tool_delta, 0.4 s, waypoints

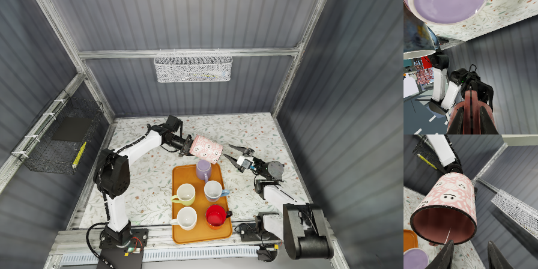R 108 598 406, -88 -21 43, 46 -64 61, 37. L -13 667 441, 90 33 -29, 37 -23 90, 16. Camera 874, -1 77 64, 100 1 0

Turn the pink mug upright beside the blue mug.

R500500500500500500501 L505498501500501498484
